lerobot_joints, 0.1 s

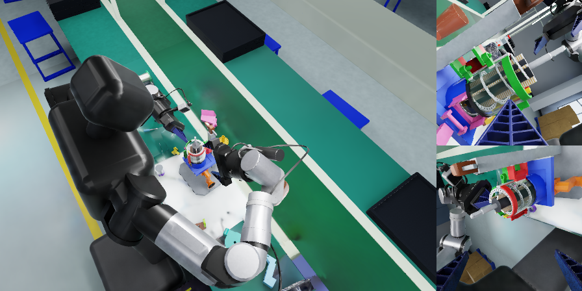R joints -51 -79 39 -114 -130 67 -52, 277 -99 341, -12 74 -66, -11 -67 -73, 103. L joints -2 39 -12 -91 130 72 134, 275 81 236, 14 -99 0, -49 -7 87, 0. Camera 26 -536 1228, 29 45 -84, 83 -55 0
{"right_j1.pos": -50.6, "right_j2.pos": -79.4, "right_j3.pos": 38.6, "right_j4.pos": -114.1, "right_j5.pos": -129.6, "right_j6.pos": 66.6, "right_j7.pos": -51.8, "right_grip.pos": 99, "left_j1.pos": -2.4, "left_j2.pos": 39.2, "left_j3.pos": -11.9, "left_j4.pos": -91.2, "left_j5.pos": 129.8, "left_j6.pos": 72.2, "left_j7.pos": 134.1, "left_grip.pos": 0}

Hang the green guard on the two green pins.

{"right_j1.pos": -47.9, "right_j2.pos": -78.8, "right_j3.pos": 37.9, "right_j4.pos": -110.5, "right_j5.pos": -132.6, "right_j6.pos": 68.1, "right_j7.pos": -55.6, "right_grip.pos": 100, "left_j1.pos": -2.4, "left_j2.pos": 39.2, "left_j3.pos": -11.9, "left_j4.pos": -91.2, "left_j5.pos": 129.8, "left_j6.pos": 72.2, "left_j7.pos": 134.1, "left_grip.pos": 0}
